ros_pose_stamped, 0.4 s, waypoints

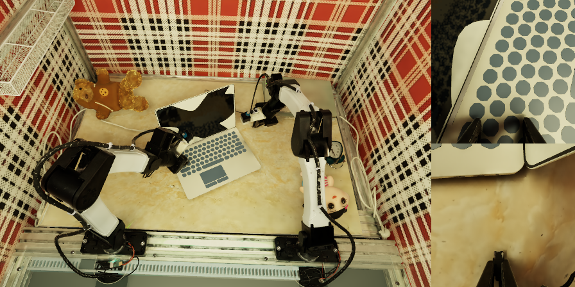R 493 -173 17, 3 34 -94, 91 37 16, 9. L 313 120 24, 45 -42 -79, -69 -73 -1, 40. Camera -161 3 892, 53 -1 -85, 3 -100 3
right_pose: {position: {x: 0.4932, y: -0.1732, z: 0.0172}, orientation: {x: -0.539, y: -0.825, z: -0.151, w: 0.081}}
right_gripper: {position: 0.0090}
left_pose: {position: {x: 0.3129, y: 0.1198, z: 0.0242}, orientation: {x: 0.879, y: -0.350, z: 0.301, w: 0.116}}
left_gripper: {position: 0.0402}

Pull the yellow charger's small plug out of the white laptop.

right_pose: {position: {x: 0.5010, y: -0.1796, z: 0.0168}, orientation: {x: -0.583, y: -0.795, z: -0.153, w: 0.067}}
right_gripper: {position: 0.0000}
left_pose: {position: {x: 0.3076, y: 0.1236, z: 0.0464}, orientation: {x: 0.880, y: -0.349, z: 0.298, w: 0.123}}
left_gripper: {position: 0.0397}
